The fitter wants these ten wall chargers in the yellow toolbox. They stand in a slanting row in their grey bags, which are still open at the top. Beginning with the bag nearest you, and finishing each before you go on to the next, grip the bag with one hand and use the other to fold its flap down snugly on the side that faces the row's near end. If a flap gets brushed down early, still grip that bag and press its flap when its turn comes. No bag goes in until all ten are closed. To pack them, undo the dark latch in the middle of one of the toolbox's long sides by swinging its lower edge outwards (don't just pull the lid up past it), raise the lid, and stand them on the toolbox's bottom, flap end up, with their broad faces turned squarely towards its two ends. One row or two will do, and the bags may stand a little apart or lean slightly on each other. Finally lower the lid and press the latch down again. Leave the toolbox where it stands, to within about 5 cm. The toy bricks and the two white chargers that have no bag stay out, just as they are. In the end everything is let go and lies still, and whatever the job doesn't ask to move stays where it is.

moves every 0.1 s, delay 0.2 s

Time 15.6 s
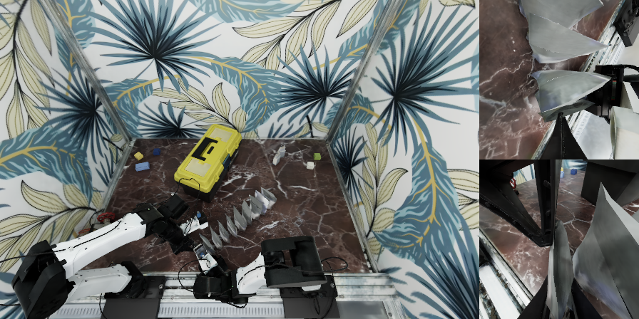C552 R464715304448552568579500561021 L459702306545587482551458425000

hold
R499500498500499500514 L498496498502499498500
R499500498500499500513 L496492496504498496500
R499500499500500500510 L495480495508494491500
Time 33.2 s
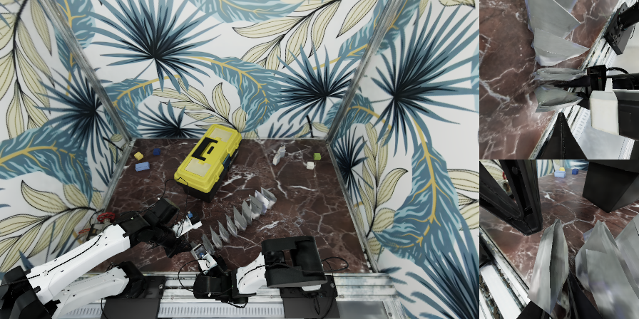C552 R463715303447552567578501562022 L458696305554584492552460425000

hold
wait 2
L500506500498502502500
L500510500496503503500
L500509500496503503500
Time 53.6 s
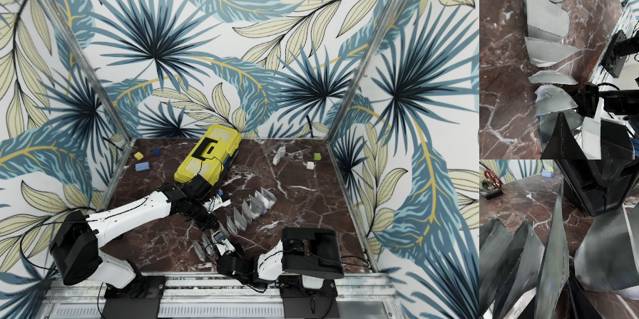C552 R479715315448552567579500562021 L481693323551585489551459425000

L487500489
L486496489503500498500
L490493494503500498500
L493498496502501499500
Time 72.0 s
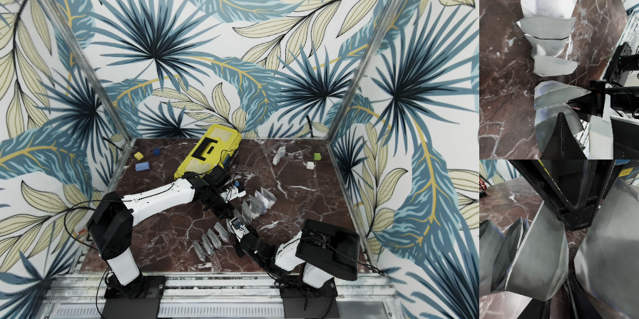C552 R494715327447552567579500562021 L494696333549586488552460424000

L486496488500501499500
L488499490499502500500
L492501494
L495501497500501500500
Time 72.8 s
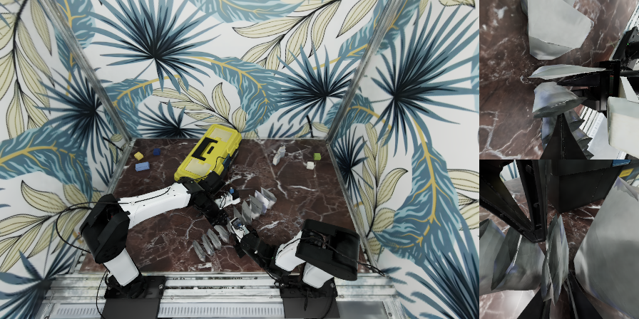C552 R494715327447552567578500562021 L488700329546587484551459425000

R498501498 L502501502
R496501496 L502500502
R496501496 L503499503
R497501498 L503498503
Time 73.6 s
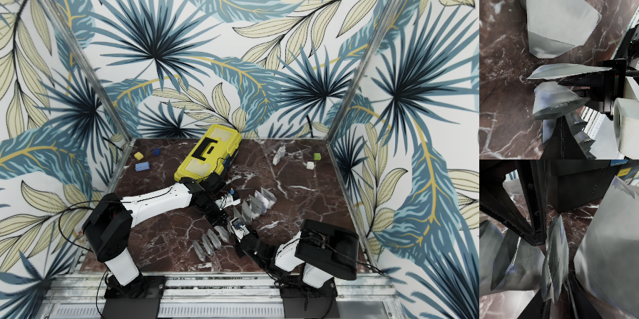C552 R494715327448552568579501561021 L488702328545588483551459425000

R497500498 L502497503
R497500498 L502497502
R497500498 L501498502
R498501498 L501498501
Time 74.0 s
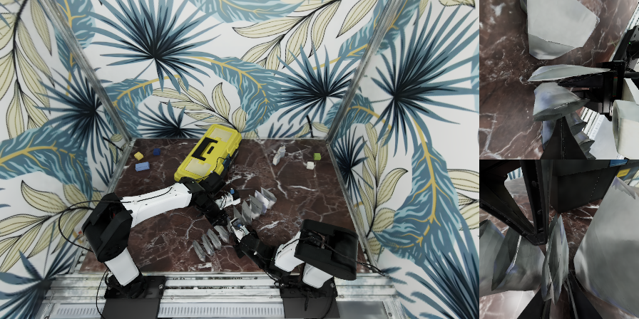C552 R494715327448552568580500560021 L488701329546587483551458425000

R498501498 L501498501
R499500499 L501498501
hold
hold
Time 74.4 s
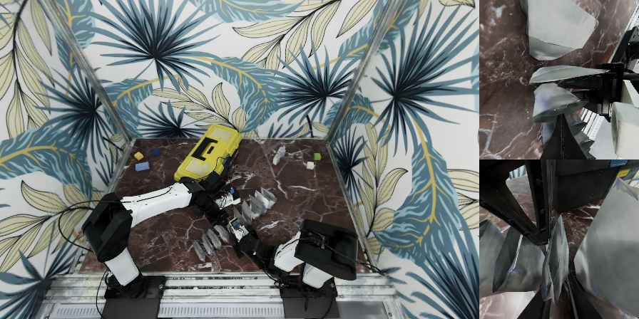C552 R494715327449552568580499560021 L488701329546587483551458425000

hold
hold
R500500499499499500514 L499497497
R500501500499499500513 L499494496
R501500500499499500510 L499481495503498497500
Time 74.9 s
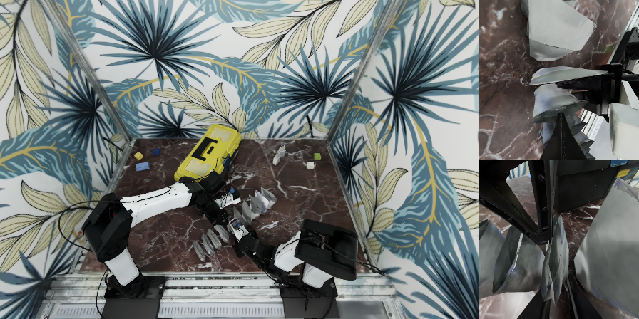C552 R493715327449552568580499561023 L488701329546587483551458425000

R501496504 L498468495505496494500
R507493500502502501500 L502458500507495492500
R513490496503503502500 L504458503507494493500
R519487490503503502500 L514472512503495496500
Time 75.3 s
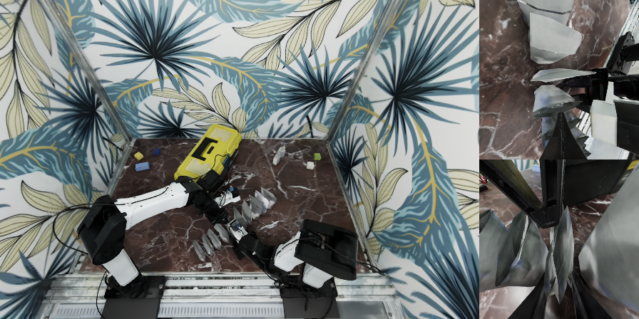C552 R493717325447555564577500563033 L489695330550586487550459424000

R524488486503504501500 L523480520501496498500
R523491490502505499500 L523488520500497500500
R524494492502506498500 L524499518498497502500
R526497492502506496500 L524504516498498503500
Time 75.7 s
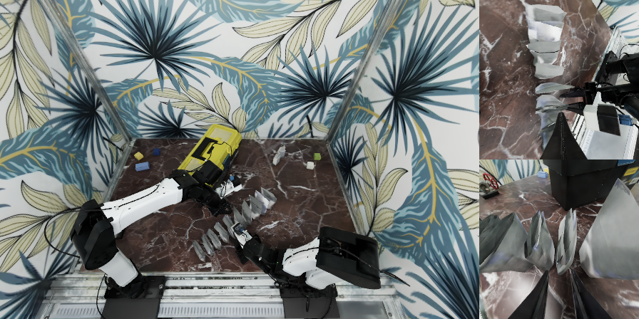C552 R495712320443552564576503565033 L494684335558582495549460423000

R534500502502506496500 L523506515498498502500
R538501514502506496500 L519507513499498502500
R536505520502506495500 L512508507499498502500
R528509518501502494500 L509507505499498502500
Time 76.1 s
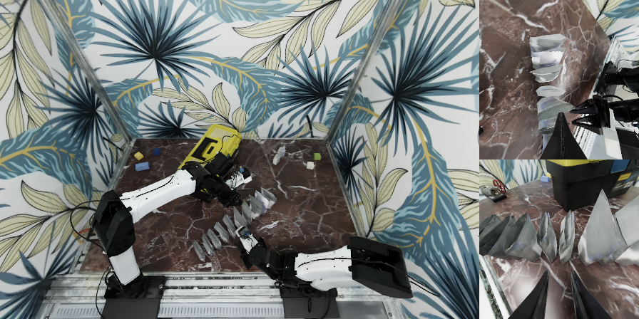C552 R500708317443551564576504565033 L503683342558581495550459423000

R519511513501499493500 L507508503499499503500
R515510512501499494500 L507508503499499503500
R509506507501498496500 L505507500499499503500
R503504506502498498500 L501508497499499503500
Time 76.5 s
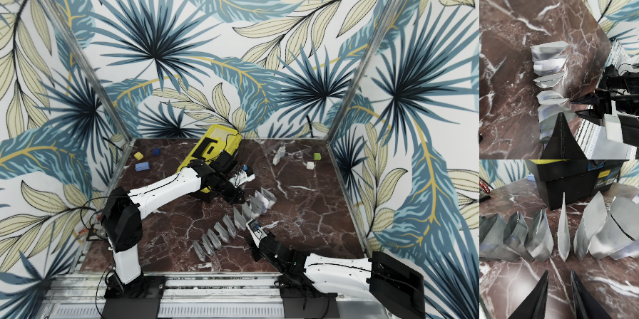C552 R508710322448553566580503560033 L506685345558581495550459424000

R499504505503499499500 L499508495499499503500
R497503507504500500500 L499509495498499503500
R496501510505501501500 L498511494498499504500
R495496512506502503500 L497512493498500504500
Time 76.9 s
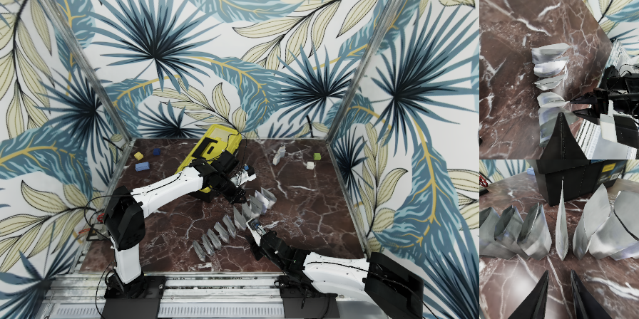C552 R509712323447557564578502563033 L506685345558581494550459424000

R494491513507502505500 L497513493498500504500
R496489512507502505500 L497513493498500504500
R498488510507502505500 L497513493498500504500
R500488509507502504500 L497513493498500504500
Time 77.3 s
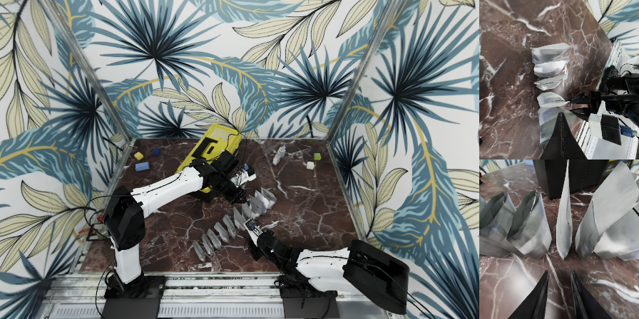C552 R508715324448559562577501563033 L506685345558581494550459424000

R501491508506502503500 L497513493498500504500
R503494507505502502500 L497512493498499504500
R504495507504503501500 L498510495498499504500
R503496505504502500500 L499506498
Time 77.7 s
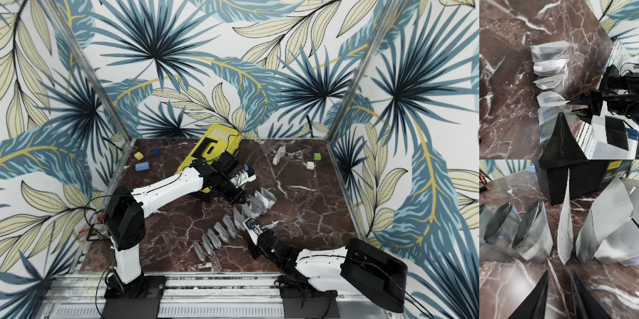C552 R506714325446555564577502563033 L506686345557582494550459424000

R502496504503502500500 L499504500
R502497503
R502499502
hold
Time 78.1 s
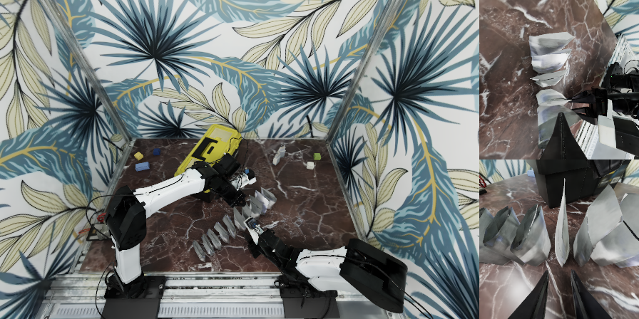C552 R507713326447553566578500562033 L506689344555583493552460425000

hold
hold
hold
R495502505 L500500500
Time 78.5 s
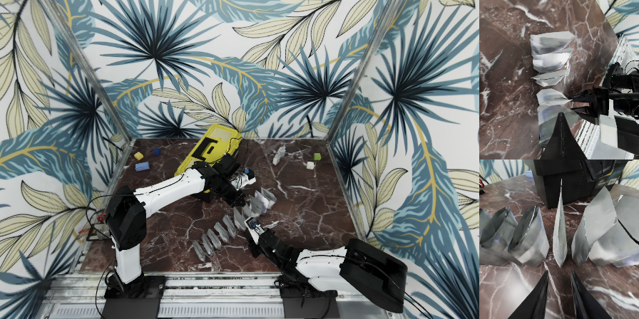C552 R507713326448553567579500562033 L505689344554584493552460425000

R491505510 L500502499
R488505513 L499503499500501500500
R485499512501499503500 L499504498
R481489512503498506500 L499504498
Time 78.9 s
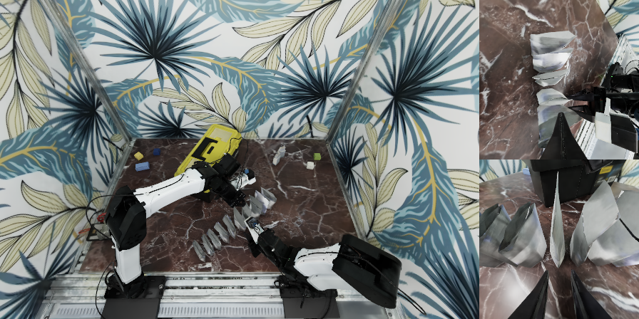C552 R508716327450555567580498561033 L505689344554584493552460425000

R481489511503498506500 L499504498
R484492510501498504500 L499504498
R485495509501498503500 L499503499500501500500
R486497509500498503500 L499503499
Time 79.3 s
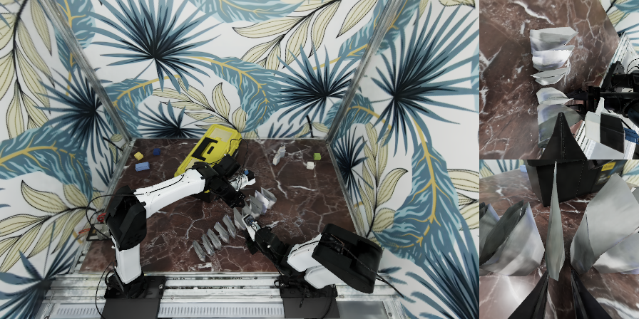C552 R506716331450554568580498560033 L505690343554584492553459425000

R487499507500498502500
R490498505500498502500
R491496503500498503500
R493496502500498502500
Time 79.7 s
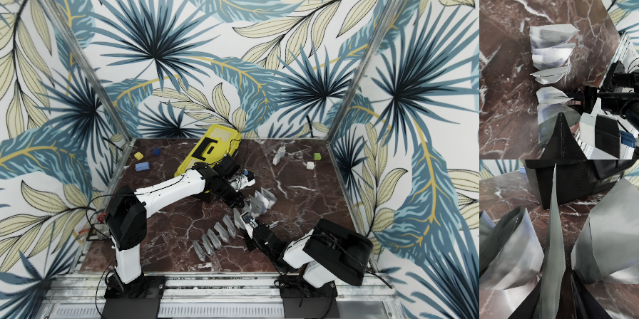C552 R504716333450554568580499560033 L505690343553584492553459425000

R493497501
R494498501
R495499501
R497501500 L501498501
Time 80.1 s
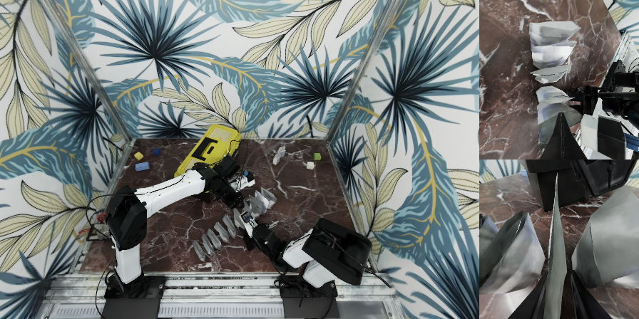C552 R503715333449553568579499561033 L504691343553584492553459426000

hold
hold
hold
hold
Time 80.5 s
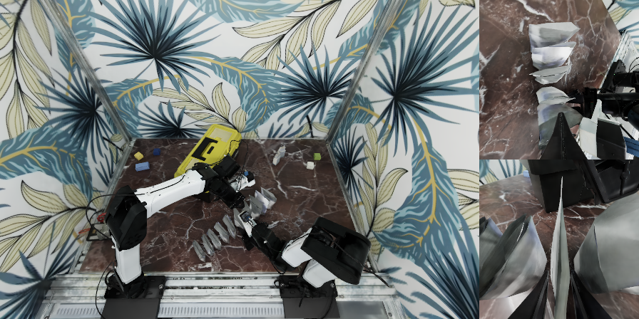C552 R502715333448553567579500562033 L505691343553584492552460425000

R500500500500500500475 L499502499499501500500
R500500500500500500475 L498504498
R500500500500500500487 L497506497498501501500
R500500500500500500488 L498505497
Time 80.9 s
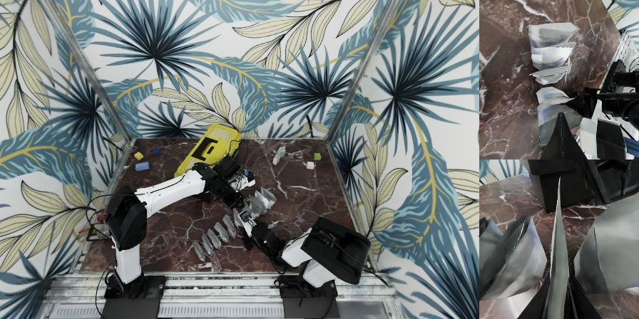C552 R502715334448553567579500562021 L505691343553584492552460425000

R501500500500500500488 L499502499
R500500500 L499502499
L499502499
L499502499
L499502499
L499502499
L499502499
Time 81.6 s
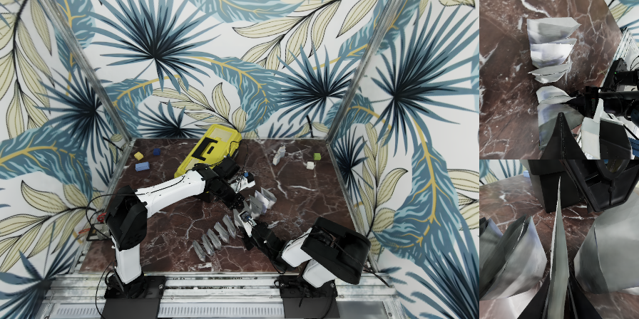C552 R502715334448553567579500562021 L504692342553584491551460424000

L499502499
L499502499
hold
hold
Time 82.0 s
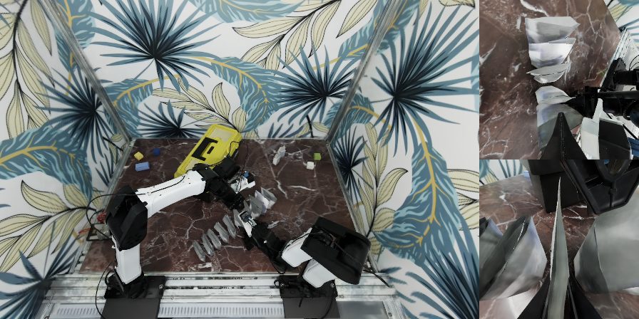C552 R502715334448553567579500562021 L504692342553584490551459424000

hold
hold
L498504499500501501500
L495508497499502502500
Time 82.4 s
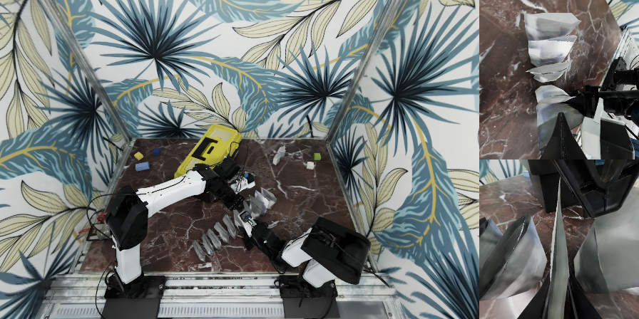C552 R502715334448553567579500562021 L504693342552585490551459425000

L490510493499502502500
L486510489498502503500
L484507487498501502500
L482500486499501502500
L484498488
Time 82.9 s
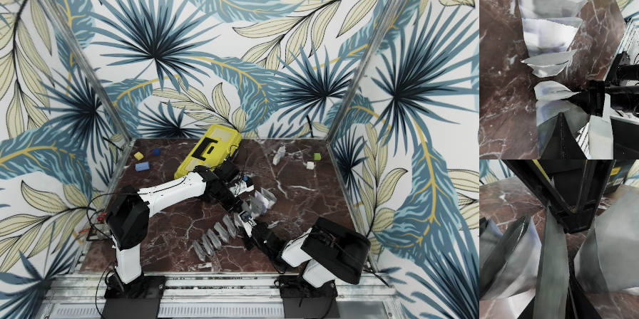C552 R502715334448553567579500562021 L502697339550586486551458425000

L486499490500501502500
L490499495
L495498500501501500500
L497500502
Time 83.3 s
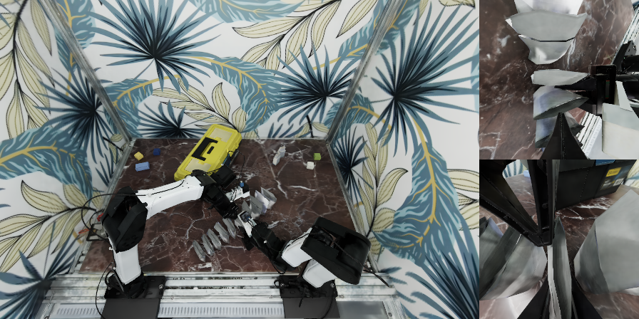C552 R502715334448553567578500562021 L497700335547587483551458425000

L499499503
L499501503501500500500
R498500498 L500501503
R496500496 L500502504
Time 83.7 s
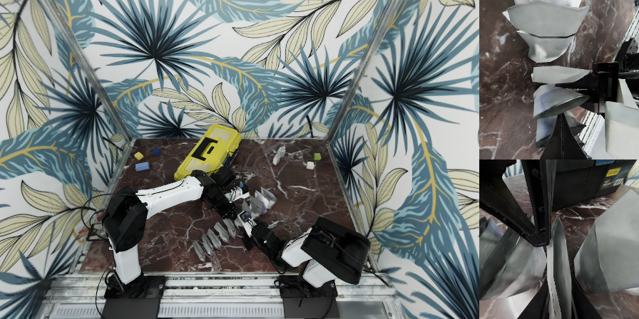C552 R502715334448553567578500562021 L497700335546587482550458425000

R497500497 L500501504
R498500497 L500500504
R498500498 L501499504
R498500498 L501498504
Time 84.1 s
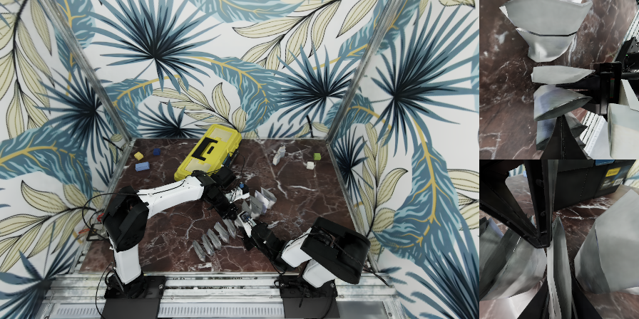C552 R501715333448553567579500562021 L497701335546587482550458424000

L501498504
L501498504
L501499503
L501499503
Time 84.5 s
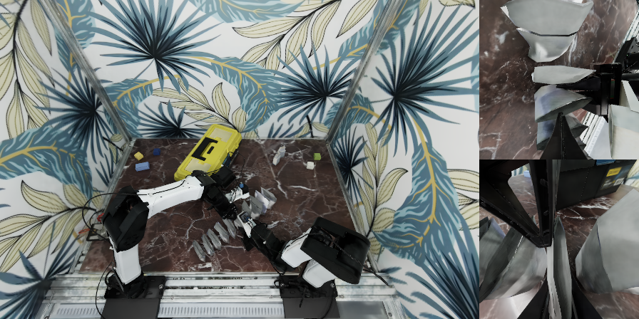C552 R501715333448553567579500562021 L497701335546587482551458425000

L501499503
L501499502
L501499502
L501499502
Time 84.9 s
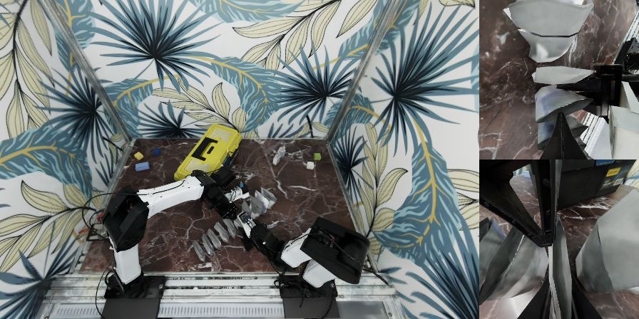C552 R501715333448553567579500561021 L497701335546587482551458425000

L501499502
L501499502
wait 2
R500501499500499500514 L498496498
R500501499500499500513 L496493495
R500501500500499500510 L496480495503498497500
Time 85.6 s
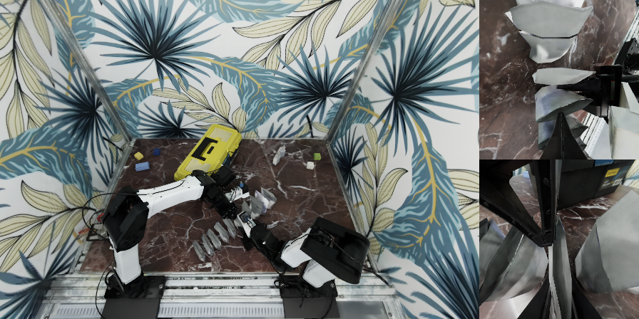C552 R501715333448552568579500561022 L497701335546587483550458424000

L495467494504497495500
R506498495 L499458498506495493500
R512495490 L503456501506495492500
R518492484 L513468509503496495500
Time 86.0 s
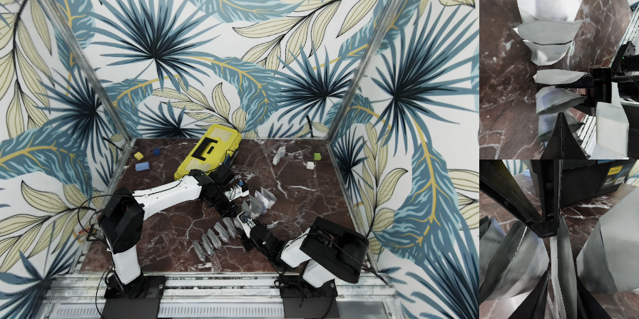C552 R501715333448553567579500562032 L497696336549586486550459423000

R523493480 L523476517501497498500
R522499483498502497500 L522484516
R524505483496503494500 L520499515497497502500
R526509482495504492500 L518508511496497503500
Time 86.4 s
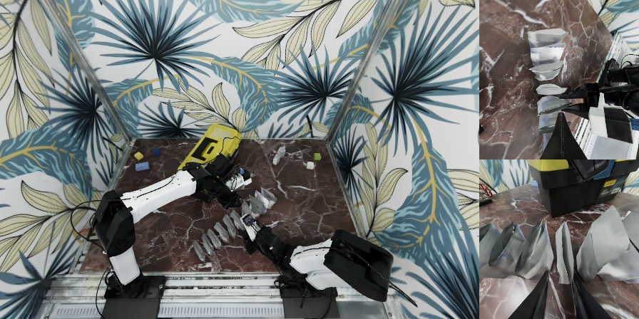C552 R503708328443546567577502564032 L505682344558581496549461422000

R535512493495504491500 L519508511496498502500
R540516505494504490500 L517507508497499501500
R539523510494503489500 L512506501497499502500
R528525506493499489500 L508507497497500502500
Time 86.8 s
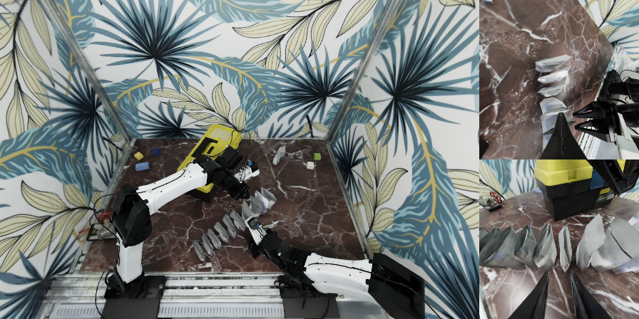C552 R509703327444545570579504561032 L511684351558581497551461423000

R518525501494495491500 L507508495497500502500
R512520502495495493500 L505509494496500502500
R508515500497496495500 L504508493496500502500
R501511499499496497500 L502507492497500502500
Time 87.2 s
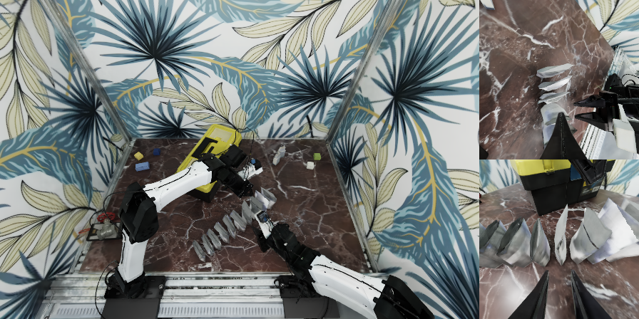C552 R516707330449551569581501558032 L513685353558581497551461423000

R496507501500497499500 L501506490497501503500
R495506504 L500507489497501503500
R495504505 L499509489496501503500
R494499508504500502500 L498510488496501503500
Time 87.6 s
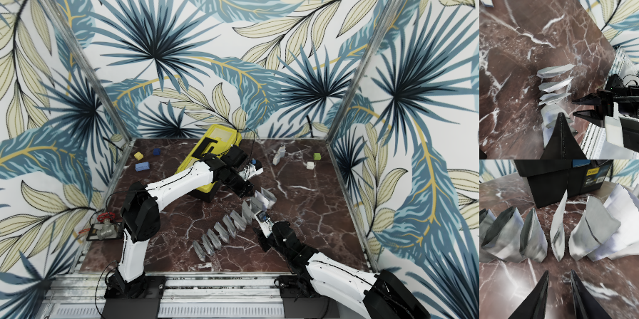C552 R517711331450556566580500561032 L514686353558581497551461424000

R494495509505500503500 L498511488496501503500
R496494507504500503500 L498511488496501503500
R498493505504500503500 L498511488496501503500
R499494503503500503500 L498511488496501503500
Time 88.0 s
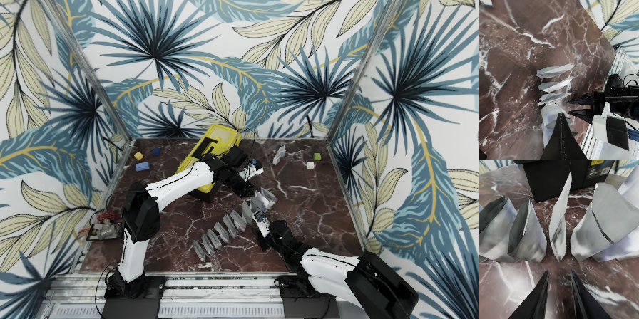C552 R516714332450558564579500561032 L514686353558581497551461424000

R500496502 L498511488496501503500
R501498501 L498508490496501503500
L499505493497501502500
R502501500 L499503496
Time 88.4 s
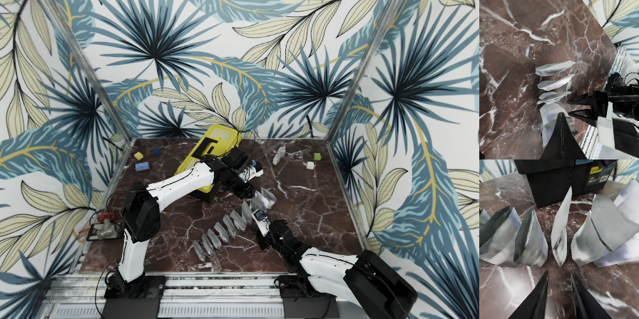C552 R514712333448555566579501562032 L513688351556582495551460424000

R502501500 L499502498
hold
hold
hold
